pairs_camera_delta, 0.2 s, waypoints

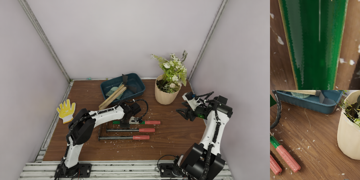R 264 99 735, -61 -13 78, 70 -56 45, 59. L -76 236 922, -13 46 88, 0 89 -46, 22. Camera 883, -1 -65 -76

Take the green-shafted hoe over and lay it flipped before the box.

R: position x=+0 y=+0 z=+0 grip=+1 | L: grip=+19
